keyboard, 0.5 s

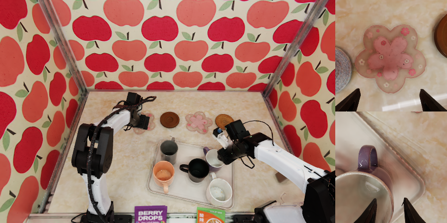R 266 795 390, -17 95 26, 84 0 54, 41. L -134 814 576, 8 90 43, 98 0 -19, 84. Camera 879, 2 78 63, 100 -2 0

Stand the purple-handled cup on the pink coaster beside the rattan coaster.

R> a1 f7 w1 x1
